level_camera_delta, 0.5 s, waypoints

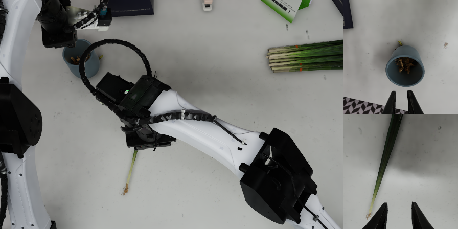R -88 816 248, -4 100 2, 99 3 14, 29. L -277 744 471, 1 99 11, 15 11 -98, 18. Camera 876, -5 93 35, 100 6 0

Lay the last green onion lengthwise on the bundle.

R453499475499539503500 L500488501503500500501
